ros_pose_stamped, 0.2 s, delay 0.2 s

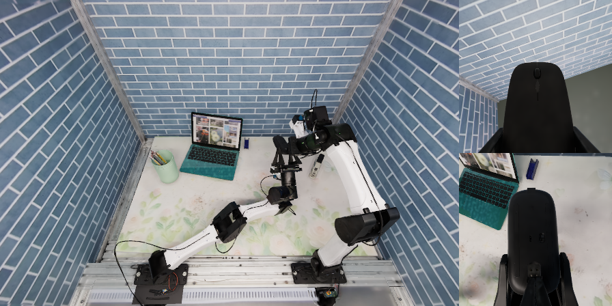R 375 -203 309, 50 27 -83, 19 -96 -19, 0. L 392 -194 282, 84 6 53, -21 95 23, 57. Camera -146 39 892, 66 0 -75, -1 -100 0
right_pose: {position: {x: 0.3752, y: -0.2033, z: 0.3094}, orientation: {x: -0.953, y: -0.068, z: -0.270, w: 0.121}}
right_gripper: {position: 0.0000}
left_pose: {position: {x: 0.3920, y: -0.1937, z: 0.2823}, orientation: {x: 0.049, y: 0.480, z: 0.152, w: 0.863}}
left_gripper: {position: 0.0567}

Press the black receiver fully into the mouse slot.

right_pose: {position: {x: 0.3745, y: -0.2004, z: 0.2993}, orientation: {x: -0.957, y: -0.069, z: -0.251, w: 0.125}}
left_pose: {position: {x: 0.3880, y: -0.1948, z: 0.2893}, orientation: {x: 0.049, y: 0.473, z: 0.143, w: 0.868}}
left_gripper: {position: 0.0398}
